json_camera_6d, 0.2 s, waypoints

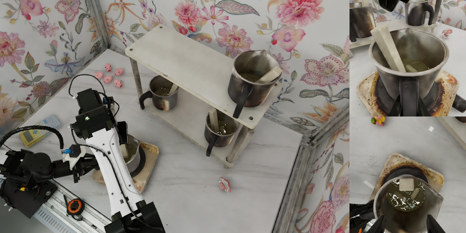R -191 67 744, -3 21 98, 99 -10 5, 49. L -268 154 799, 89 -13 44, 36 78 -51, 18. Camera 880, 0 -55 -84
{"right": {"position": [-0.191, 0.067, 0.744], "rotation": [-0.108, -0.973, 0.204, 0.994, -0.099, 0.054], "gripper": 0.049}, "left": {"position": [-0.268, 0.154, 0.799], "rotation": [0.279, -0.612, -0.740, 0.363, 0.780, -0.509], "gripper": 0.018}}

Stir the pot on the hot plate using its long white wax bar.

{"right": {"position": [-0.192, 0.067, 0.752], "rotation": [-0.109, -0.970, 0.218, 0.994, -0.099, 0.056], "gripper": 0.050}, "left": {"position": [-0.267, 0.154, 0.799], "rotation": [0.281, -0.610, -0.741, 0.362, 0.782, -0.507], "gripper": 0.000}}
